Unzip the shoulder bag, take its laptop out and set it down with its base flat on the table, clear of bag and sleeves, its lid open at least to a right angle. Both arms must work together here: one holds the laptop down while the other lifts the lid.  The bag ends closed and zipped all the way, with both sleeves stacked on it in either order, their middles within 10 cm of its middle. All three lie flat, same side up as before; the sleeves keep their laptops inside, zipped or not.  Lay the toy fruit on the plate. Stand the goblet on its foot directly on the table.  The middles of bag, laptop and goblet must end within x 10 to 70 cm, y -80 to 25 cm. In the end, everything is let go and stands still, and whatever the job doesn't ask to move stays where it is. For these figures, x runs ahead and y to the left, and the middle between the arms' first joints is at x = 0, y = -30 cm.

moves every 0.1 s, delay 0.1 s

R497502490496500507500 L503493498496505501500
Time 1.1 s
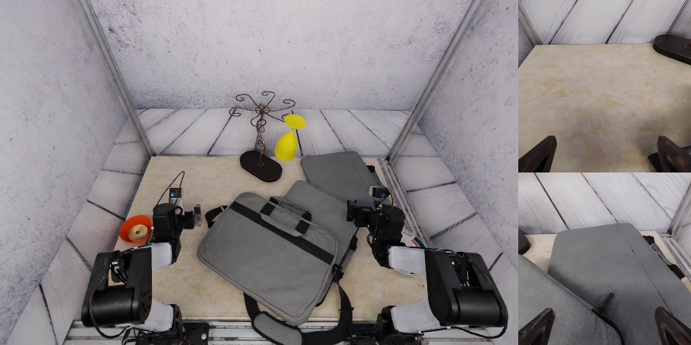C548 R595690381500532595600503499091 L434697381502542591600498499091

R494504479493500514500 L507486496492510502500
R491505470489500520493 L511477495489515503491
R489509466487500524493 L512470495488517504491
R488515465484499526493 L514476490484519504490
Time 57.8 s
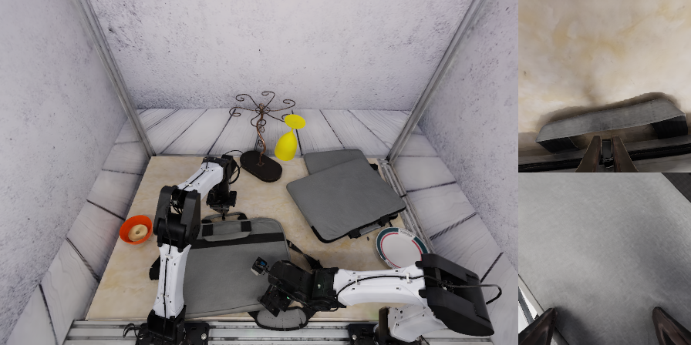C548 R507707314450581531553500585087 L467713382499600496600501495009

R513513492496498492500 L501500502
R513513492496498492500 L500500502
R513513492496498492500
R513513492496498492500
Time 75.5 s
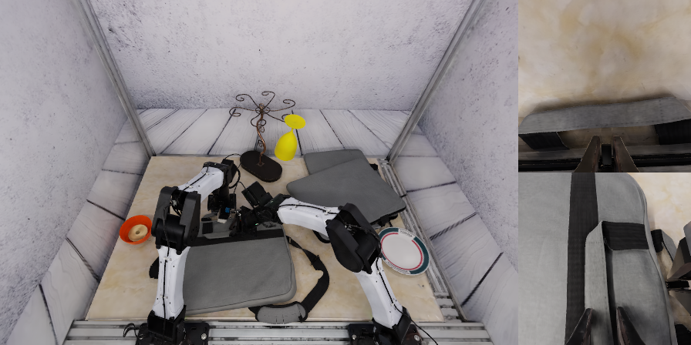C548 R476706361430572496493499600020 L468716381499600498600501509010

R503502499499502498490
R503502500499502498490
R503502501499502498504
R503502500
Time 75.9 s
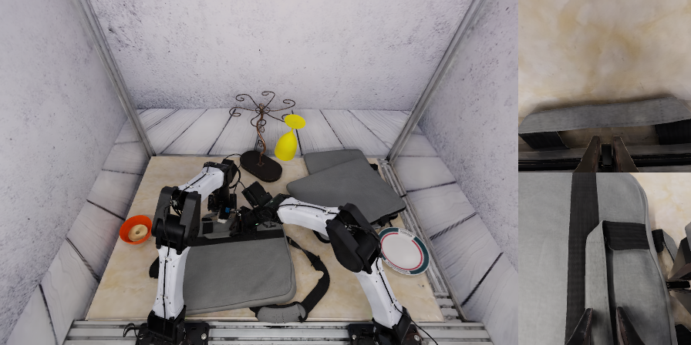C548 R476706361431572496493499600019 L468716381499600498600501509010

R503502500499502498490
R503501500
R503502500499502498504
R503502500
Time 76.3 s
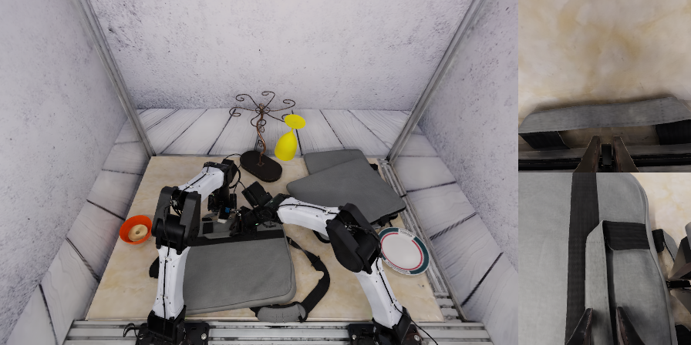C548 R476706360431572496494499600019 L468716381499600498600501509010

R502501500500501499490
R502501500
R501501500500501499504
hold
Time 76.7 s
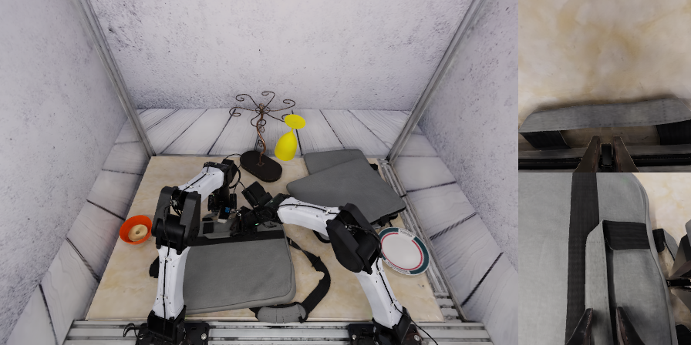C548 R476707360432573496495500600019 L468716381499600498600501509010

hold
R501501501500500500490
hold
hold
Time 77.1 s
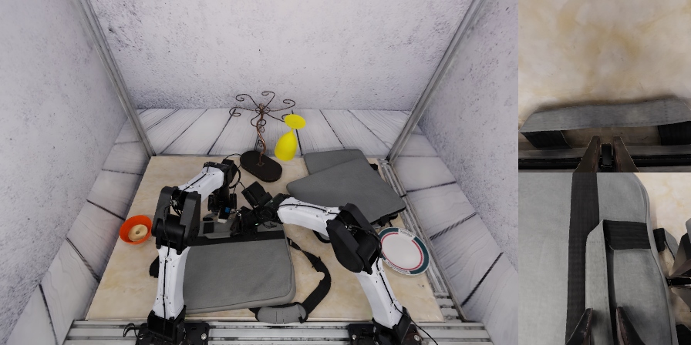C548 R476707360432573496495501600019 L468716381499600498600501509010

hold
R500501500501499500504
hold
L487496499
R500501500500499500490 L474491498500498500490
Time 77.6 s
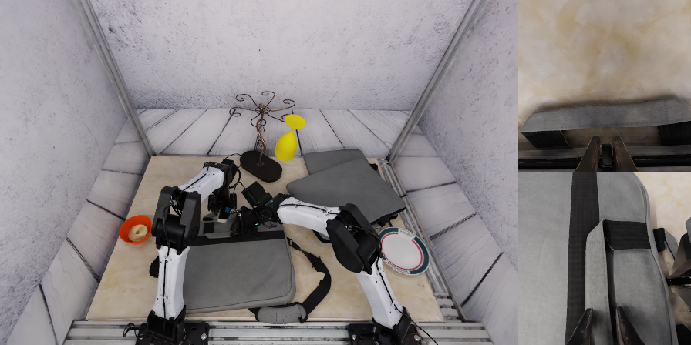C548 R476707360432573496495501600019 L468716381499600498600501509010

L462490497
R500501500501499500504 L456490495
L454493494
R500501499500499500490 L455496493
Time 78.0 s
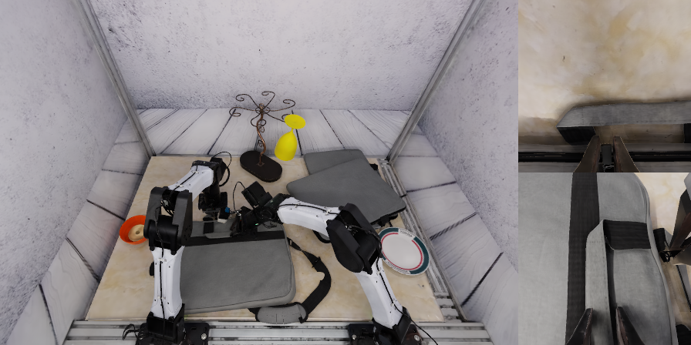C548 R476707360432573497495500600019 L458714381499600498599501512010

L455498493
L456499493500503500490
R500501500500499500504 L459500494
L465501494501502500490
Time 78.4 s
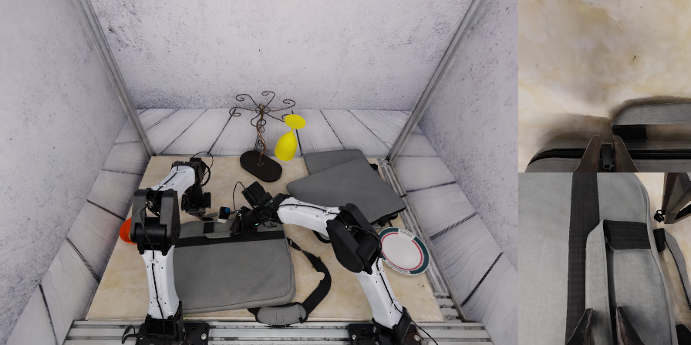C548 R476707360432573497495500600019 L443714379499600498599501514010

L474501495
R499501499500499500490 L481501496501499500490
L486500496501496500490
R500501500500500500504 L489500496501494500490
